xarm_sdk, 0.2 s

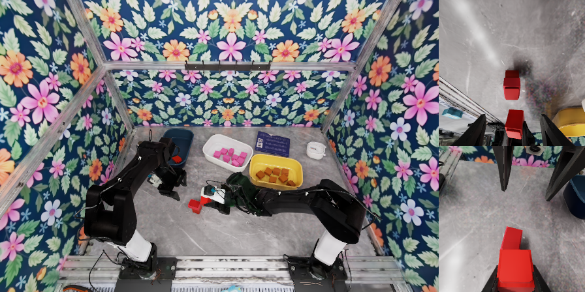R 219 95 107, 18 84 -51, 98 -12 15, 31. L 248 205 133, -10 -32 -94, 95 -31 0, 63. Camera -152 50 875, 65 0 -76, 0 -100 0
right.set_servo_cartesian([219.4, 95.4, 107.3, 163.9, -58.2, 96.9])
right.set_gripper_position(276)
left.set_servo_cartesian([247.9, 204.5, 133.2, 179.9, 19.9, 72.1])
left.set_gripper_position(565)

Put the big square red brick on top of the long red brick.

right.set_servo_cartesian([220.4, 101.2, 117.3, 161.8, -60.0, 98.8])
right.set_gripper_position(0)
left.set_servo_cartesian([248.2, 204.6, 133.2, 179.9, 19.9, 72.1])
left.set_gripper_position(559)
